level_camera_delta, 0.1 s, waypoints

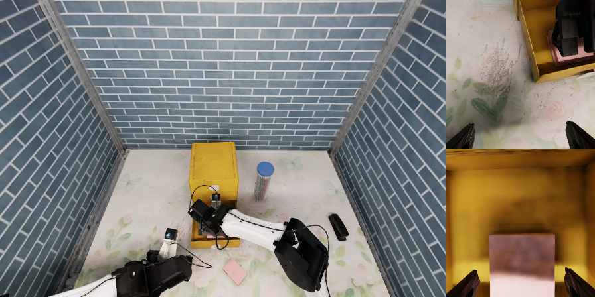R -28 834 361, -3 92 39, 100 2 2, 86. L -162 772 229, 10 77 63, 99 0 -16, 93. Camera 888, 0 73 68, 100 0 0

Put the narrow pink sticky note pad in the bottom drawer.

R507471485499500497499 L500500499500500500501
